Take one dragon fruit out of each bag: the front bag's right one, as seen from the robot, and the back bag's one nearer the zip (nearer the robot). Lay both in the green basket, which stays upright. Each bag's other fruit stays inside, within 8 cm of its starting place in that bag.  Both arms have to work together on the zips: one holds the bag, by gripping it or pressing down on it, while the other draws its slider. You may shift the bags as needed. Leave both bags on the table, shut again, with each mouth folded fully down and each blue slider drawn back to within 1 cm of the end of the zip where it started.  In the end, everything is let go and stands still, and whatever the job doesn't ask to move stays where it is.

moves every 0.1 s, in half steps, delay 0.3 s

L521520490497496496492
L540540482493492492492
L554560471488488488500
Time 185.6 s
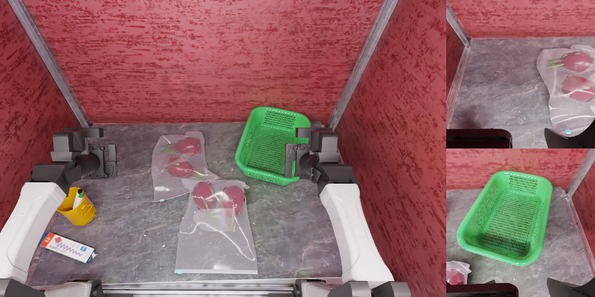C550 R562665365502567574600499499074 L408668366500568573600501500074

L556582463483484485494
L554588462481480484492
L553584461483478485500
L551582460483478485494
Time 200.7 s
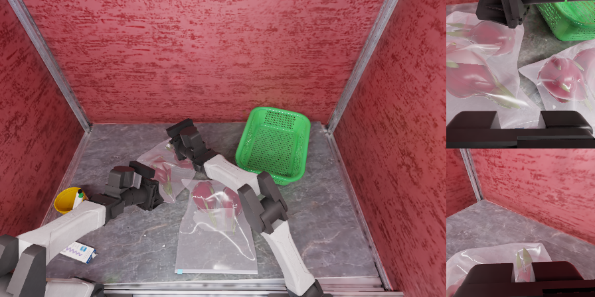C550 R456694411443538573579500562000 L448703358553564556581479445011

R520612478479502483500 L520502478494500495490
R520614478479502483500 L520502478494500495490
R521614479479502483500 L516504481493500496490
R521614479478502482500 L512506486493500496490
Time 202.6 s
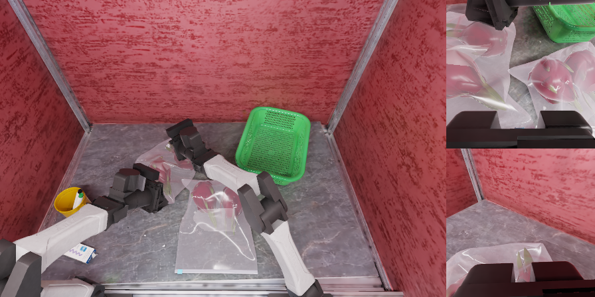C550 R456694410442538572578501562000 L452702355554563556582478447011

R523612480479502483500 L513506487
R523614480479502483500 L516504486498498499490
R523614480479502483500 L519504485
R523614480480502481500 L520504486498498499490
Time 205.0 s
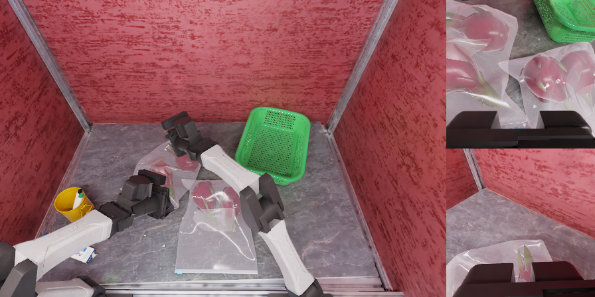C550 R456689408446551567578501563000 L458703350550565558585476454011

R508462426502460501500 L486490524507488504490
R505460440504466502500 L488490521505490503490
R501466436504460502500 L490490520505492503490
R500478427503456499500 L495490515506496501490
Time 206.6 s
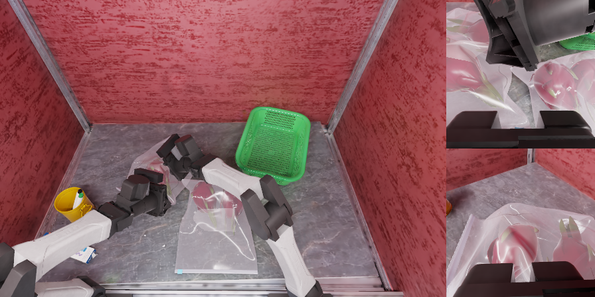C550 R452701385429559539549501587000 L455702354543564564590479461011

R473450518 L512498493499506497490
R489452513 L510498494499506497490
R498450508 L506500496
R516456499 L504500497
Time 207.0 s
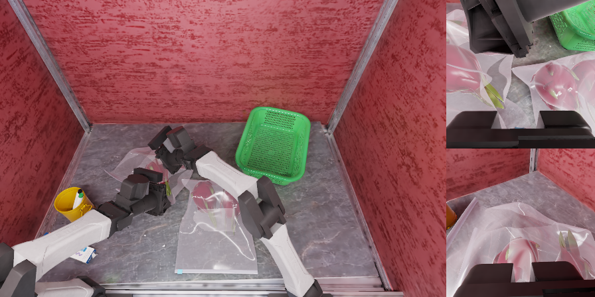C550 R447693387429559538548501588000 L455702354543564564589478461011

R533458492
R557468479502500501500
R574466472
R576458477508498506500 L496500503
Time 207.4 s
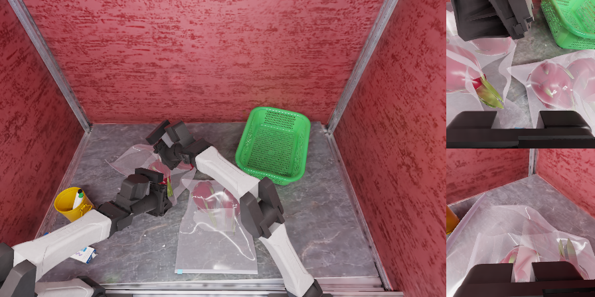C550 R448688387430560538548501588000 L456702353546563562588477458011

R554456484508498506500 L496500503
R544464493508494502500 L496500503
R538474499504492500500 L496500503
R538480499504492497500 L496502503
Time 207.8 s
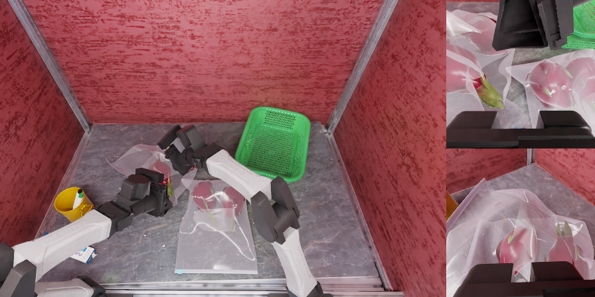C550 R459689382431563537549503587000 L456702353546563562588477458011

R539480502504494497500 L496500503
R533476501505494498500 L496500503
R526472497504494500500 L496500503
R521470497504494500500
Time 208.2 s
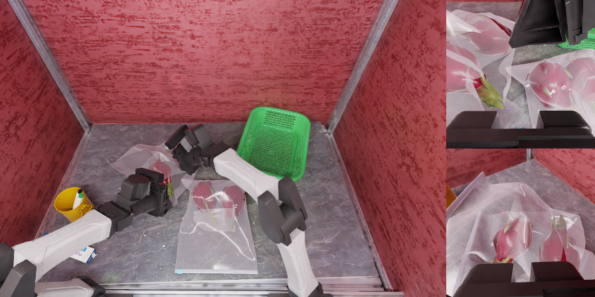C550 R465690382433565535548503588000 L456702353546563562588477458011

R523470498505496503500
R522470500505496503500
R522468500505496503500
R516468499505496503500
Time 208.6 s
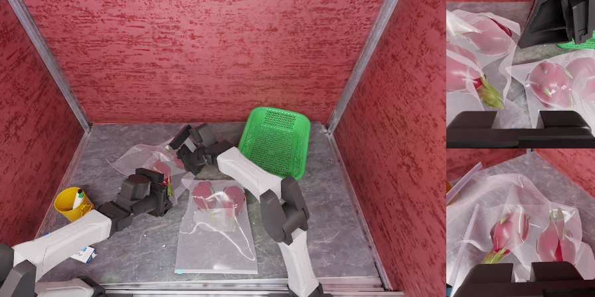C550 R468691382434568533547503588000 L456702353546563562588477458011

R510468498507496504500
R505466498507496504500
R505466498507498504500
R504466500507498504500
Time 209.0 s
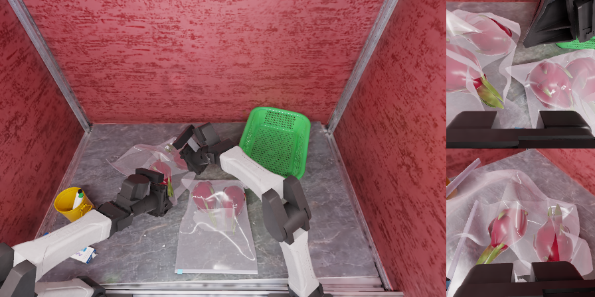C550 R471691382434568532546503589000 L456702353546563562588477458011

R504466500506498505500
R504470500506498505500
R504482500
hold
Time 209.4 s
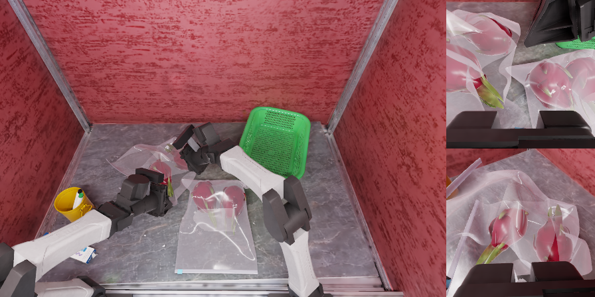C550 R471690382434568532545502589000 L456702353546563562588477458011

R499508502
R497510501
R498506504
R499508502
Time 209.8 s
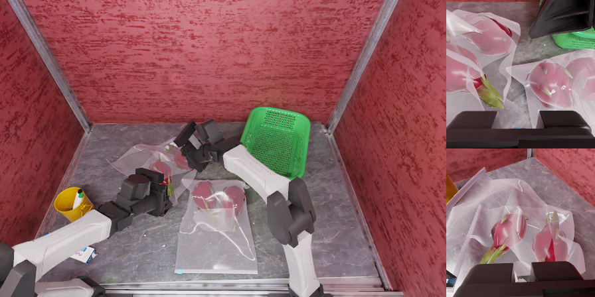C550 R472686382432566533545501589000 L456702353546563562588477458011

R499506502
R499508502
R500506500
R500508500
R500506500
R500506500
R500506500
R500506500
R500506500
R500506500
R500506500
R500506500
R500504500
R500504500 L500498500
R500504500 L500496500500500500518
R500504500 L500498500500500500518
R500504500 L500498500500500500516
R499504502
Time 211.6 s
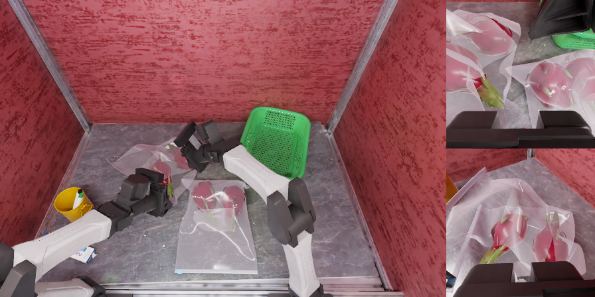C550 R472686382432566533545501589000 L456702353546563562588477458011

L499504497
L499504497
L497504496
L484490483501500503500
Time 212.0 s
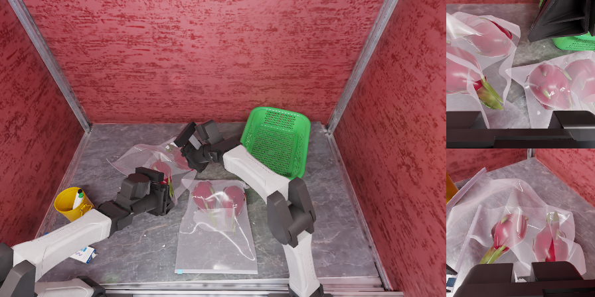C550 R472686382432566533545501589000 L457701353547563562588477458027

L469476469500502504500
L468472475512512512500
L474482489522520522500
L475500497526526533494
L471514495525528539494
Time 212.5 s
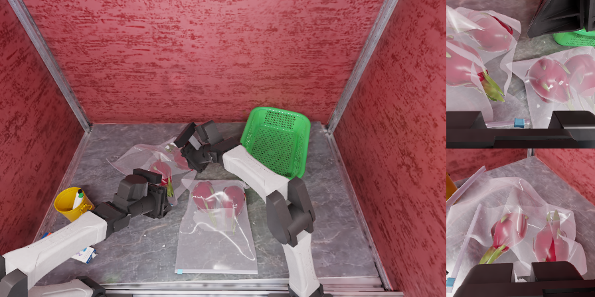C550 R472687382432566533545501589000 L454699350546565561588478457027

L468518493526530542493
L467524490525532544500
L466528488524532545494
L468530489526532546500
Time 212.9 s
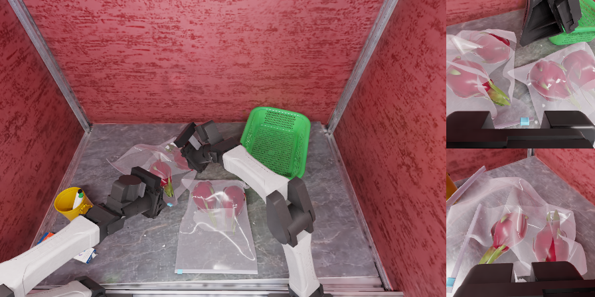C550 R472687382432566533545501589000 L451695351545561565584495446019

L470528489527532545494
L469526491527532545500
L468524493527532545500
L470522494527532545500
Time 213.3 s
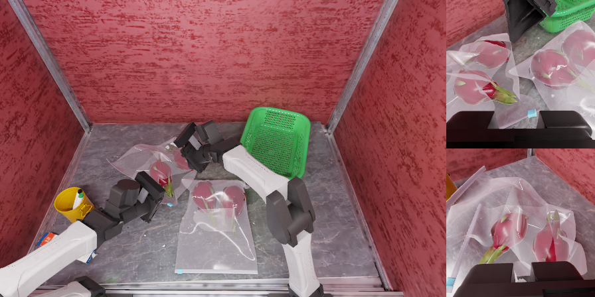C550 R472687382432566533545501589000 L447696350543561567574518435013

L473524496526534546500
L475526497526534546500
L476526499526534546490
L476528499526532546490
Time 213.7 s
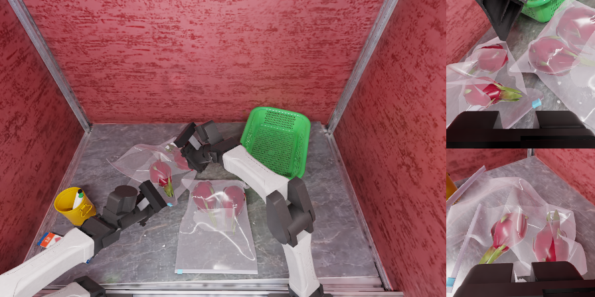C550 R472687382432566533545501589000 L443696351542558569556543430009

L477530506526532546500
L474532512524532545500
L475538519524532545500
L478546522522532546500
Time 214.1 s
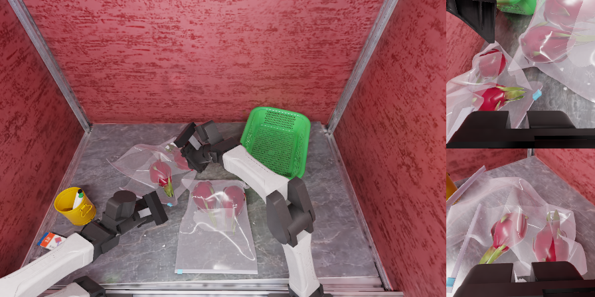C550 R472687382432566533545501589000 L441697352542556572535563431000

L480554522518534549500
L483556521516534548500
L495550533511528537500
L507550541505522527500
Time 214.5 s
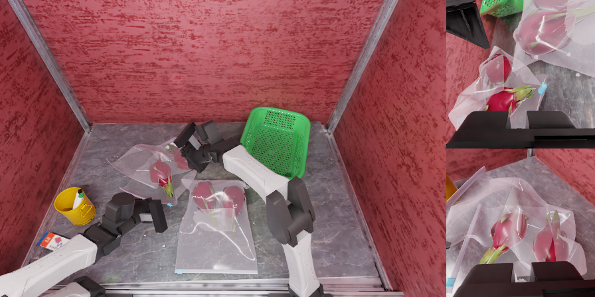C550 R472687382432566533545501589000 L439698358541552575515577439000

L508536542498516517500
L507506546499510511500
L493466541503508504500
L480452528502506501500
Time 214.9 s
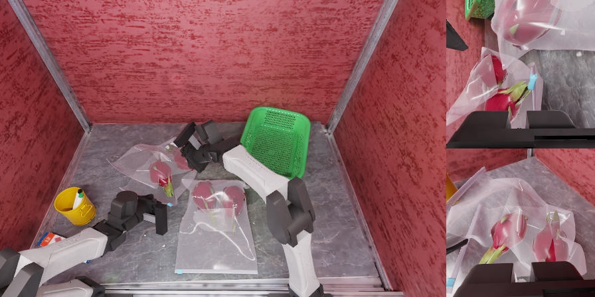C550 R472687382432566533545501589000 L438706365540555573494581442000

L468444520502506501500
L470424525507508499500
L475408537509508495500
L480408541507506495500
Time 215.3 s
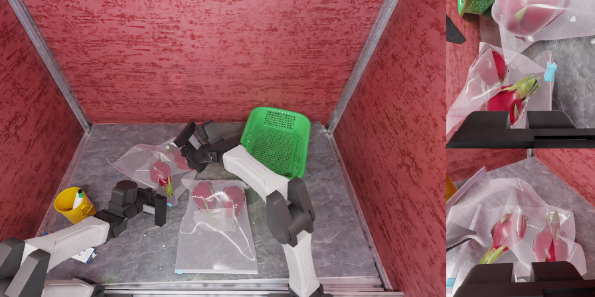C550 R472687382432566533545501589000 L434701370538558572492579440000

L489430532507506495500
L492436534501496485500
L493440537490488475500
L493438546485478466500
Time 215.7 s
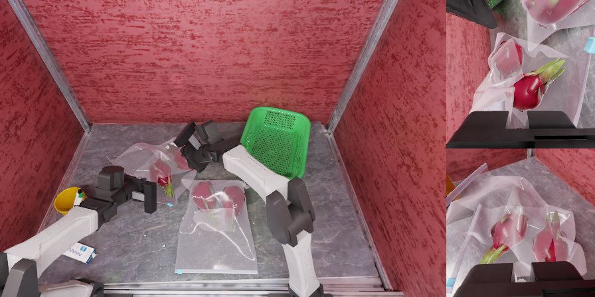C550 R472687382432566533545501589000 L429687376539556573494581442000

L495446551482472460500
L499464547478470458500
L501474547476468457500
L503476548475468456500
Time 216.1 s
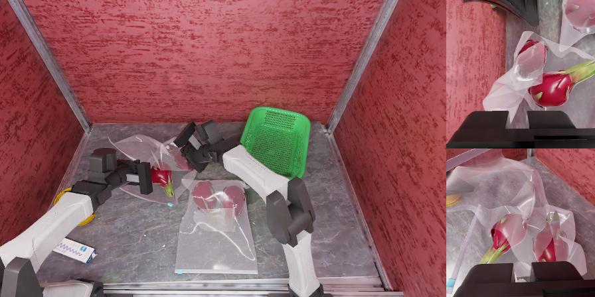C550 R472687382432566533545501589000 L428675383539554575509578439000

L502476550475466456500
L504478551477466455500
L506482552476464457500
R486502482499514497514 L500488545475464456500
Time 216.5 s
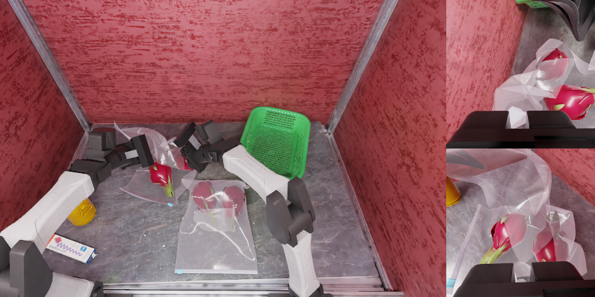C550 R472687382432566533545501589000 L428669390538555575531569434000

R474502467497528496509 L491490540474462458500
R468506453496542496515 L466492519476462459500
R461508434494546495500 L447492503476462459500
R468500433496552496514 L438488490476462459500
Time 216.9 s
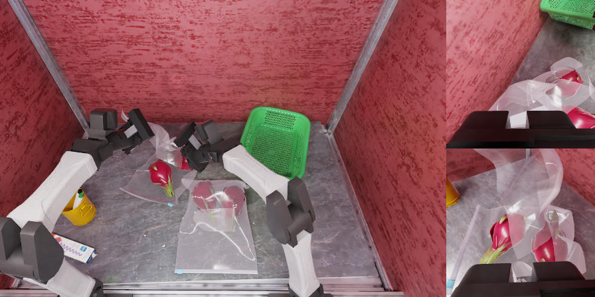C550 R471687382434566535547501588008 L430663397537555575554553435000

R474482445501556498506 L446480487477466455500
R485474454503556499512 L459462484483472458500
R490470462504552500507 L468452484486476460500
R494470466504546500500 L477448489491480464500
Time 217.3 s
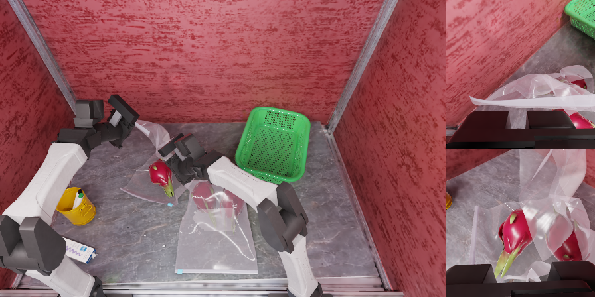C550 R462692373444571543562502578024 L421659397531557576575534444000

R498466481505532503500 L488468496495488473500
R495462487506528505508 L492480498494492477500
R495464488506524505508 L494488495490494479500
R490470484507520504500 L490480497494492481500
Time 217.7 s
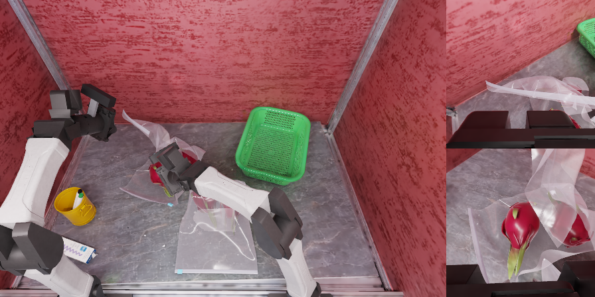C550 R459693366457573553577500563033 L414649394529556577587518454000

R487474480505516503500 L490482502495492484500
R488478483504514502500 L492492503494494486500
R491484487504514502500 L493498505493496488500
R492490489504512502500 L493502505493496488500
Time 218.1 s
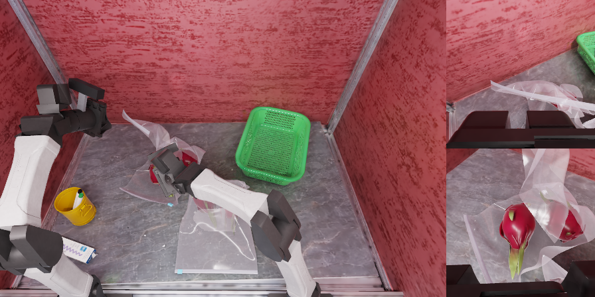C550 R458691365463572558584499555040 L413643392530555578590510458000

R493498488502510501500 L493504505493496488500
R492500485501510498500 L494502504495496488500
R491500487501508498500 L495502506494498490500
R492500489 L496508507495500493500
